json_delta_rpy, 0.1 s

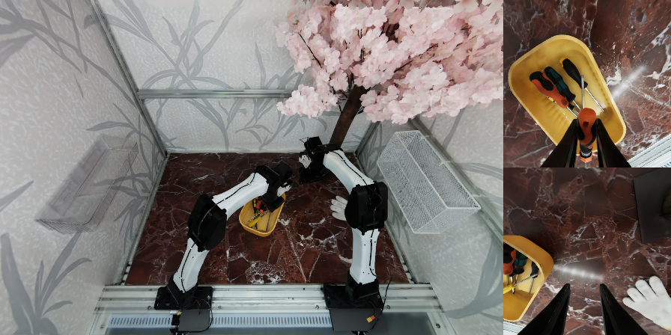R 445 -190 122, 15 13 -98, 20 -98 -10, 40. L 328 -22 119, 15 -10 -98, -78 -63 -5, 25. Camera -115 59 900, 64 0 -77, 0 -100 0

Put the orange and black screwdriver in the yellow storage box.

{"left": {"position": {"x": 3.4, "y": -0.1, "z": -10.2}, "rotation": {"roll": 0.2, "pitch": 0.0, "yaw": 0.0}, "grip": 0.00}}
